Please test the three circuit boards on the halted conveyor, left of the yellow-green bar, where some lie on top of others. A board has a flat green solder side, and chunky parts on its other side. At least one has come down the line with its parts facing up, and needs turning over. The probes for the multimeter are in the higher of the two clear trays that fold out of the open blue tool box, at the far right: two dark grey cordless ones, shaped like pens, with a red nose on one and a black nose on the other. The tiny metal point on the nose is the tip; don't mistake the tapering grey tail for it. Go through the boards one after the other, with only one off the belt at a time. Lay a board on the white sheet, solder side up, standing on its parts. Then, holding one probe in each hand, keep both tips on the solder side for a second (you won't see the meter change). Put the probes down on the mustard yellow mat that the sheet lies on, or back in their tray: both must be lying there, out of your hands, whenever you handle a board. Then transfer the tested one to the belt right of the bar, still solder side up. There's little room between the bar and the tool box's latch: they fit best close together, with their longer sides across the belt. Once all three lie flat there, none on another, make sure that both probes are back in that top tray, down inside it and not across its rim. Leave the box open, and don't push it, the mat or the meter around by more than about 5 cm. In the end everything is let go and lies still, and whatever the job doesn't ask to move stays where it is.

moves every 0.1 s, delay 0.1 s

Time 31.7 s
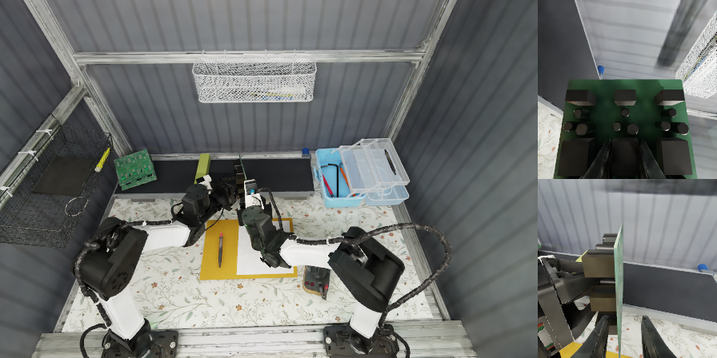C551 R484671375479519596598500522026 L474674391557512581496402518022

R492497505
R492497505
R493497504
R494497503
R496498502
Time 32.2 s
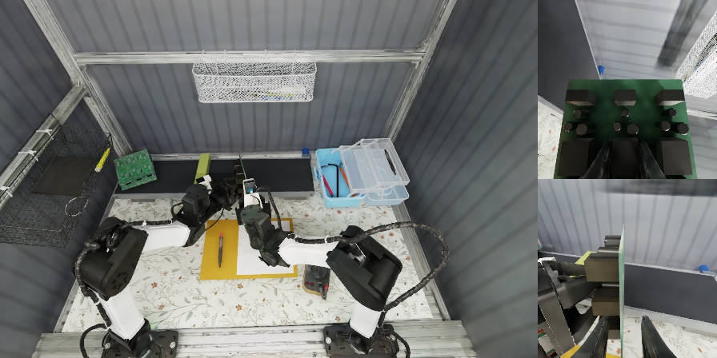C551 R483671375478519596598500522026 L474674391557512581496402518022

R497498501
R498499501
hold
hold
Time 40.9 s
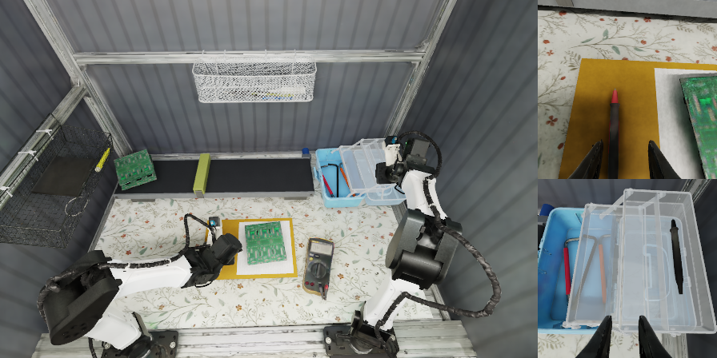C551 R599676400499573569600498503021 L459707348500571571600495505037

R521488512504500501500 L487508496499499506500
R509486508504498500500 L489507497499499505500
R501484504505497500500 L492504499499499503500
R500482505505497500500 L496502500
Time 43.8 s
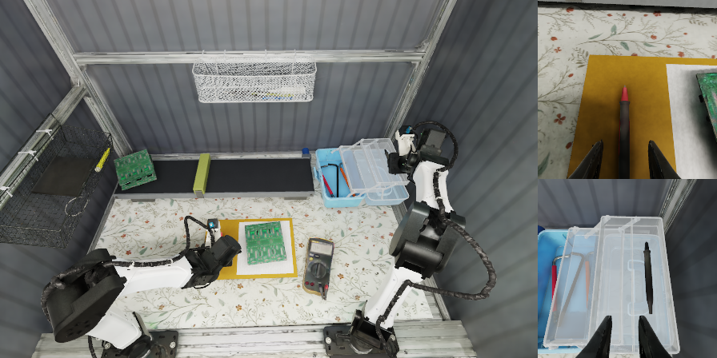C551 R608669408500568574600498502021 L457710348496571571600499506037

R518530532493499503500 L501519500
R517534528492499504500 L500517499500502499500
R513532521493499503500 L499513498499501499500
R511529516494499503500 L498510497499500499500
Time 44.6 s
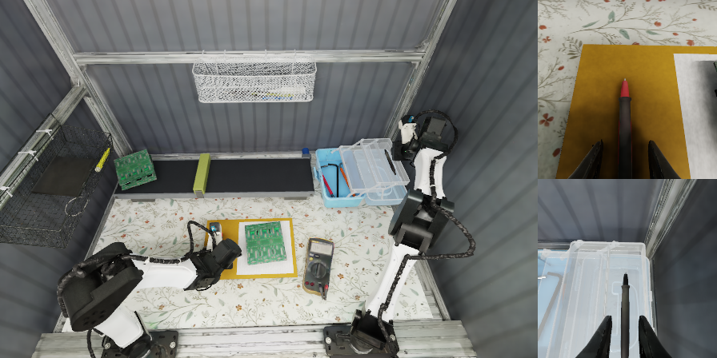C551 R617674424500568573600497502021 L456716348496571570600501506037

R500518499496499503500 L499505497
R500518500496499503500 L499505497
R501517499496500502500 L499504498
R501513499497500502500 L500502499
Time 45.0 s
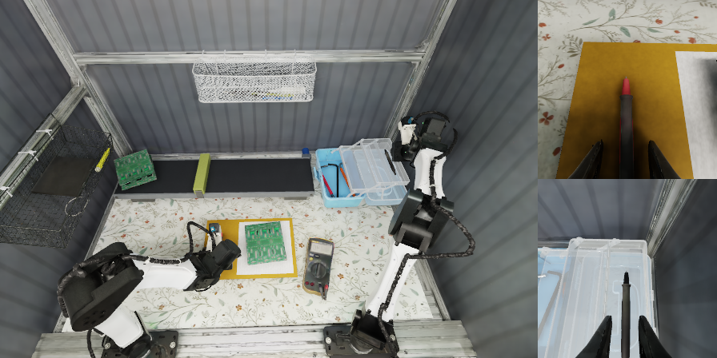C551 R617676424499569572600499503021 L456717347496571570600500505037

R501512502500500500500
R503514506503500498500
R502520505503500498500
R501523503
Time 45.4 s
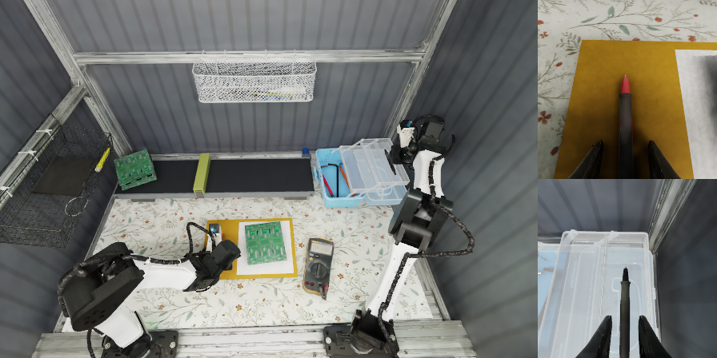C551 R617681424498570571600500503021 L456718347497571570600500505037

R500516502502500499500
R501508503
R501504502502500499500
R501504500501501500500
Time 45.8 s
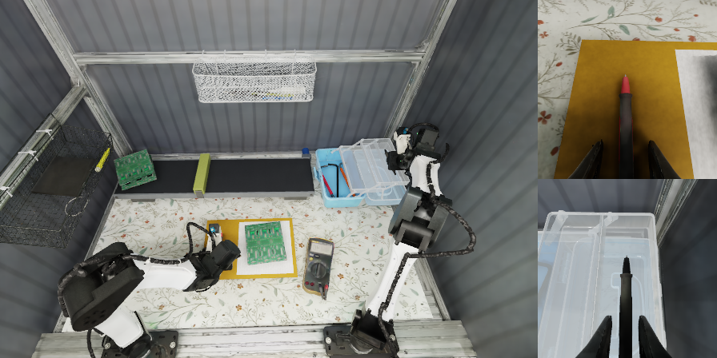C551 R617688424498571570600500503021 L456718347497571570600500505037

R500502500
R500502500
R500502500
R500502500
R500502500
hold
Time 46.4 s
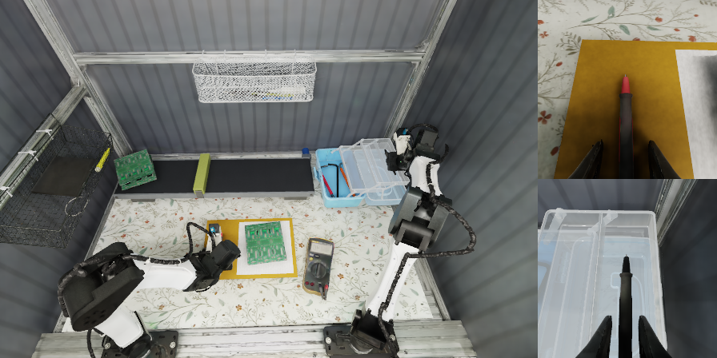C551 R617689424498571570600500503021 L456718347497571570600499505037

R501497501
R501496501
R501496500
R500496500
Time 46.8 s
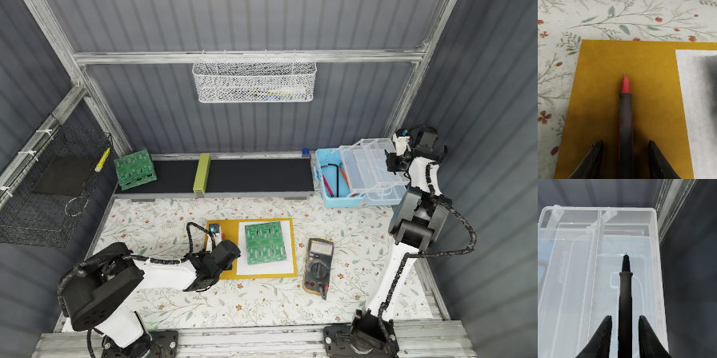C551 R617689424498571570600500502021 L456718347497571570600499505037

R500496499
R500496499
R500496499
R500496499500500499479 L500500500500500501462
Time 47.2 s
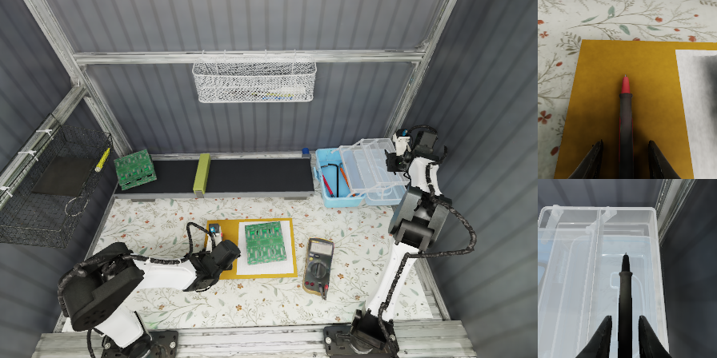C551 R617690424498571570600501502021 L456718347497571570600499505037

R500496500500500499479 L500500500500500501462
R500496500500500499489 L500500500500500501484
R500496500500500499489 L500500500500500501489
R500496500500500499489 L500500500500500501489
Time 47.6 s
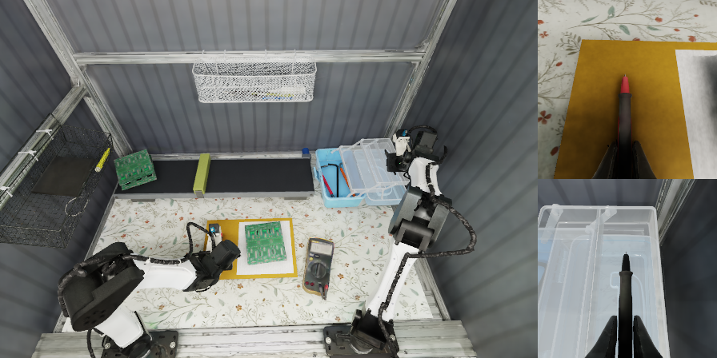C551 R617690424498571570600500502012 L456718347497571570600500505012

R500496500 L500500500500500500489
R498488495498500501490 L494489493498499504490
R496480491496500502490 L487480486495498507490
R495466489497500502490 L488466486496498506490
R495455489 L494453491499498503490
R493453486502499500490 L505453497503500498490
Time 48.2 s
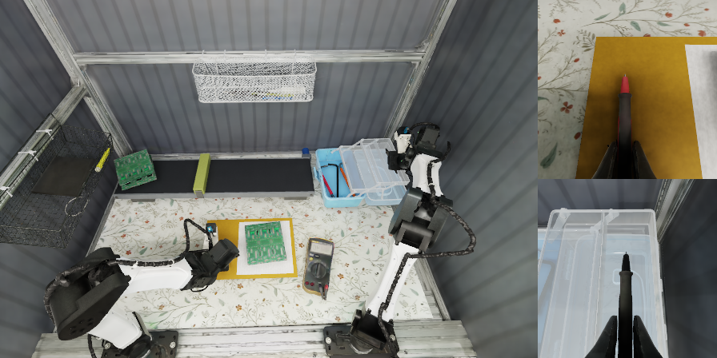C551 R616685422498573568600502502012 L453713344492574567600504507012

R492456483503500500490 L510458501505501496490
R491466483503500500490 L506474500504501498490
R492476485502500500490 L504483501503500499490
R495494491 L502487502503500499490
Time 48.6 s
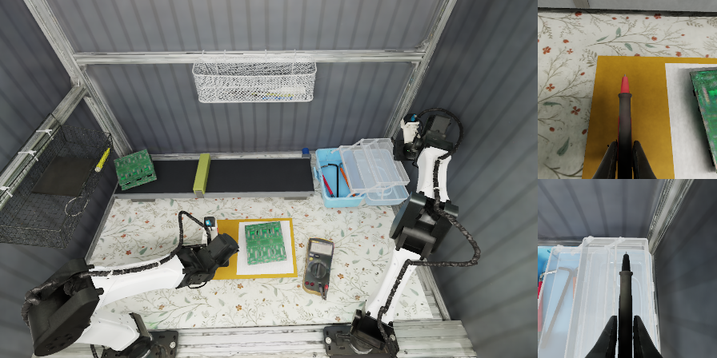C551 R614667418500569573600498502012 L455703344495573568600501506012

R498507496498500502490 L503487503503500498490
R499513498497500502490 L504486504504500498490
R499514498497500503490 L505486504504500498490
R500512499497500502490 L504487504504500498490
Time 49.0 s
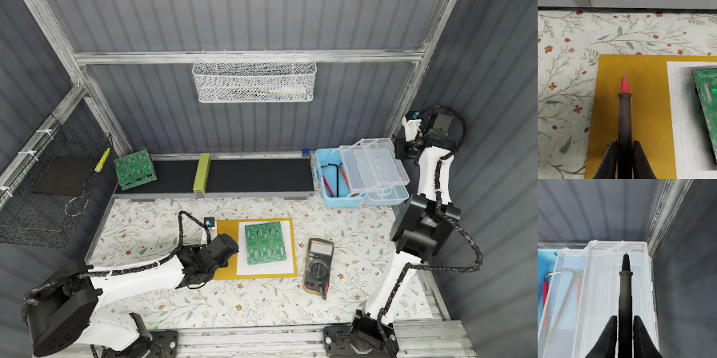C551 R613664417500568574600498502012 L454703344495573568600502506012

R500512499497500502490 L503492502503500499490
R500511500498500502490 L501497501
R500510500
R500509501
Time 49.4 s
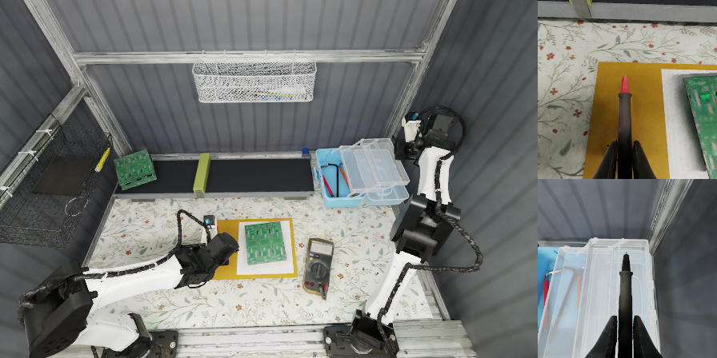C551 R613665416500569573600499502012 L455700344495571570600500506012

R501506501
R501504502
R500503502
R500503502
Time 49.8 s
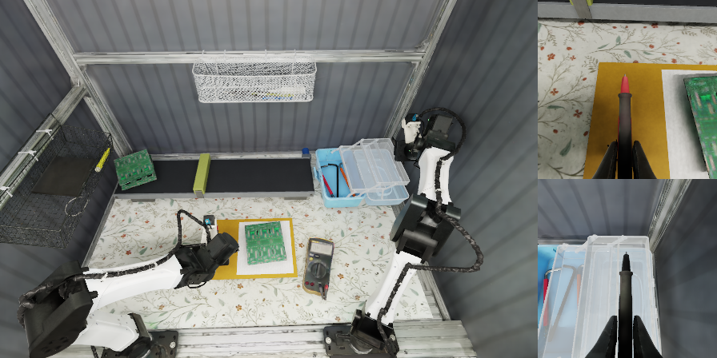C551 R613666416500569572600499501012 L455700344495571570600500506012

R499503502
R500503502
R500502502
hold
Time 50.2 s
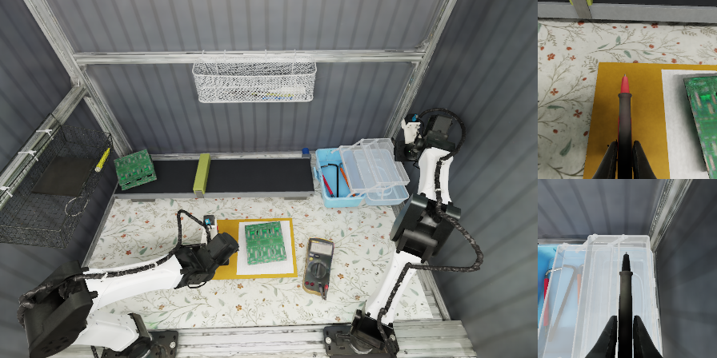C551 R613667416499570572600500502012 L455700344495571570600500506012

hold
R500498501
R500498501
R500498501
hold
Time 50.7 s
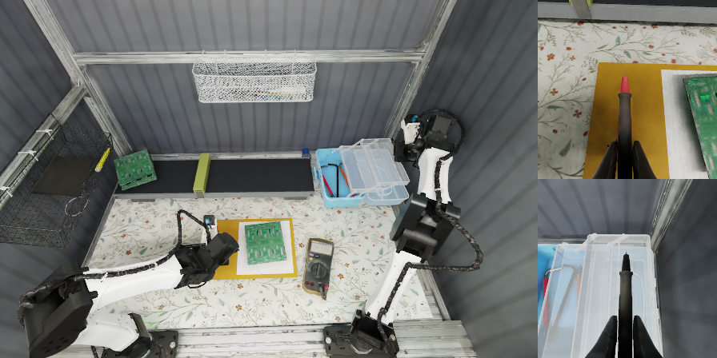C551 R613668416499570572600500502012 L455700345495571570600500506012

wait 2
R487503492499498499490
R474508485499497499490
R455508471497495499490
R440492464499494497490
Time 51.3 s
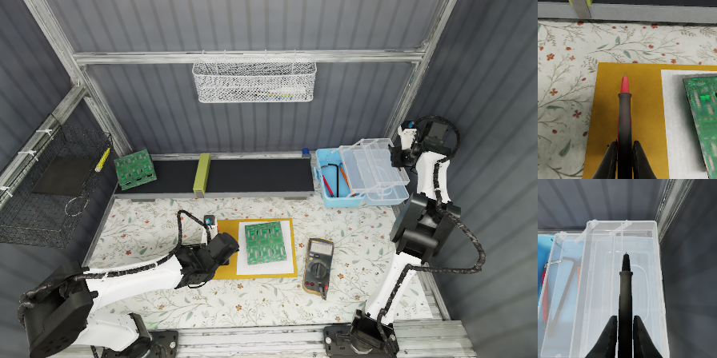C551 R610675412496573568600503502012 L455700345495571570600500506012

R432476464502493495490
R432473463503494495490
R435481462501495496490
R438492459498495497490
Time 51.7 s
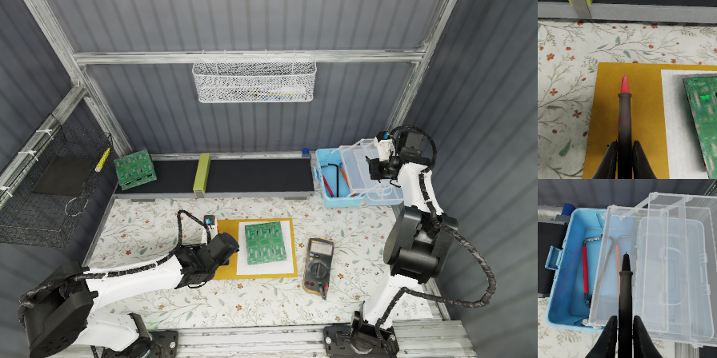C551 R587674400490575565599502512012 L455700345495571570600500506012

R439501455494494497490
R439505451492494497490
R441509447488493496490
R443513442485492496490
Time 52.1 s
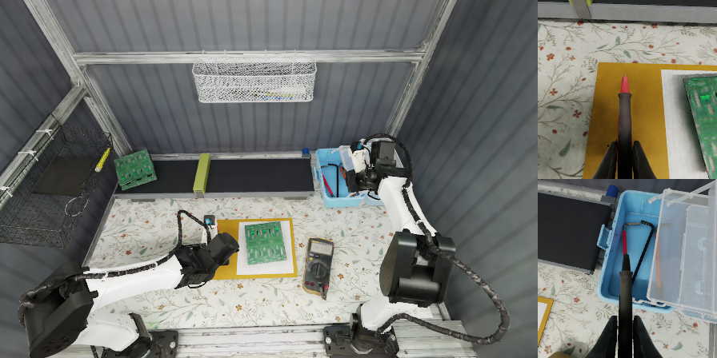C551 R565674387485578561597502522012 L455700345495571570600500506012

R447518439481490496490 L510502489487512501490
R450522435478490495490 L519504478474525502490
R452525434476489495490 L527499473464535502490
R454527432475488494490 L527496469459540502490
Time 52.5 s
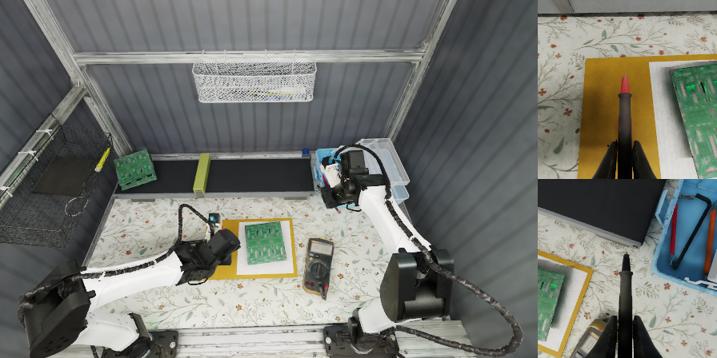C551 R544679372478586546593504536012 L460699343504578563600500495012

R456528433475487494490 L525495470459540503490
R458528435475487494490 L522496468459540503490
R462527441477488494490 L518498471463536503490
R466527446477490494490 L514498474467531502490
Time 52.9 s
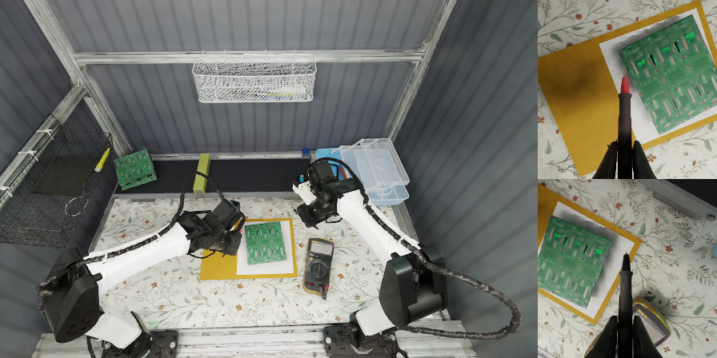C551 R526685356475594524586510550012 L470693342519593531593494463012

R472524456481492495490 L512500480475525501490
R477520464485493496490 L511501487481520499490
R487521478492495498490 L507512492488513498490
R495524488496497499490 L504522497494507497490
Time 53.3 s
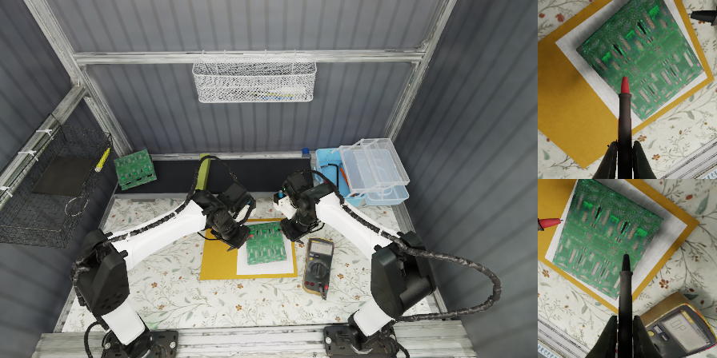C551 R514692346475597508581516557012 L476692342522597509583486445012

R502526492497499498490 L499526495496503498490
R503525492497499497490 L498527493496502499490
R504520492497499497490 L497523492495501499490
R505517490497499497490 L497520493495501499490
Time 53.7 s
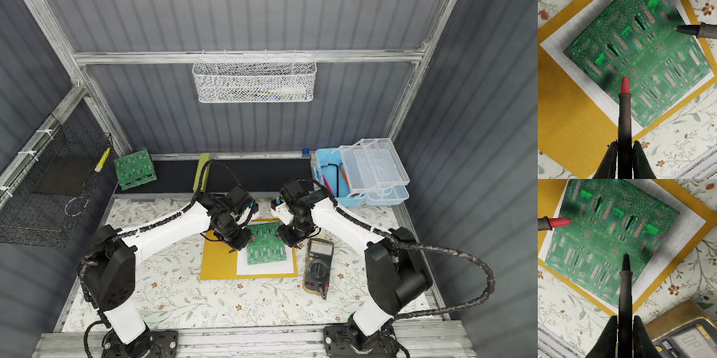C551 R513699345475597506580517558012 L477698342522597507581485443012

R506513490496499496490 L495516492494501500490
R507511489496498495490 L494514491494500501490
R507508489496498496490 L493511490494500501490
R507507489496498496490 L493510490494500501490
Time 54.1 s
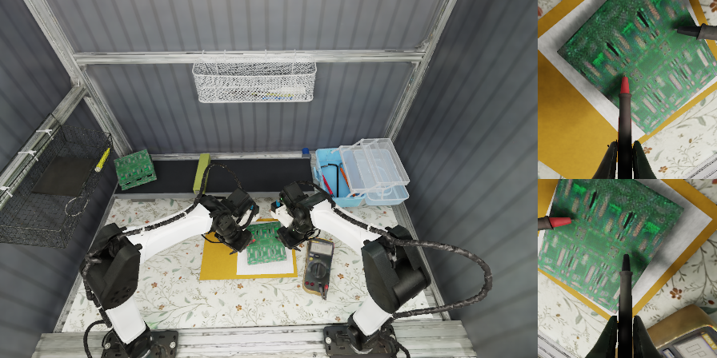C551 R513701345475597506580517557012 L477701342522597507581486443012

R507506489496498496490 L493509491494500500490
R507505489496498496490 L494508491494500500490
R507505489496498496490 L494508491494500500490
R507505489496498496490 L494509490494500500490
R507505489496498496490 L495507491495500500490
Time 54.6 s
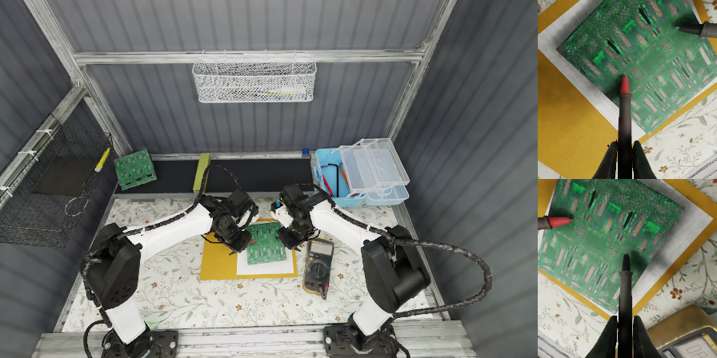C551 R514702345475597506580517557012 L477701342522597506581485443012

R506504491497499496490 L496506492496500501490
R504503494498499497490 L496506492497501501490
R503502496 L496505493497501501490
R501501498 L496505493497501502490
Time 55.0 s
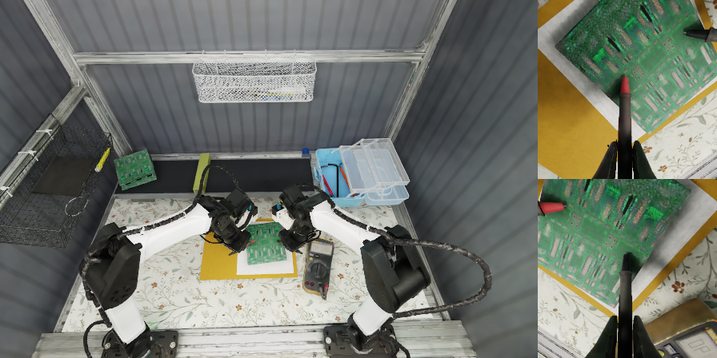C551 R515703343477597503580517558012 L476702342523597505581483444012

R501501498 L497505493497501502490
R501501498 L497504494497501502490
R501501498 L497504495497500502490
R501501498 L497504495497500502490
R501501498 L498504495497501502490
R501501498 L498504495498500502490
R501501498 L497504495
R501501498 L497503496
L496503496
L497503496
L497503497
L497503497
L497503497
L497503497
L497503497
L497503497
L497503497
R500502500 L497503497
R500503500 L497503497
R500503500 L497503497
R500503500 L497503497
R500503500 L497503497
R500503500 L497503497
R500503499 L497503497
R500503499 L497503497
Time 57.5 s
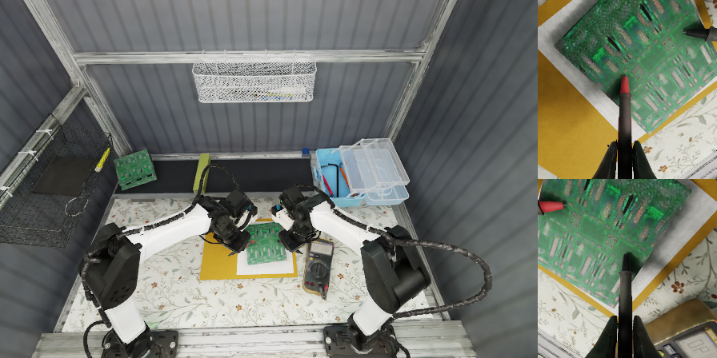C551 R515703343478597503580516558012 L476702342523597504581483444012

R500503499 L497503497
R500503499 L497503497
R500503499 L497503497
R500503499 L497503497
R500503499 L497503497
R500503499 L497503497
R504486493496500498490 L492486492496500503490
R508469487493500496490 L488469487493500505490
R504459494497500498490 L493459492496500503490
R496452507503500502490 L503451504503500498490
R492461514508501505490 L513457516510500493490
R492470514508501505490 L516465521512500491490
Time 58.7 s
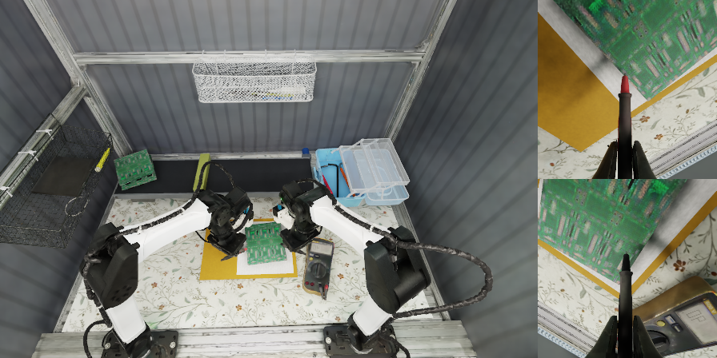C551 R517697339483598496580517557012 L471697335514599492583483446012

R493477511507501505490 L515471521512500491490
R493478512508501505490 L516472522513500491490
R492478514508501505490 L517472523514500490490
R491478515509501506490 L518472524514500490490
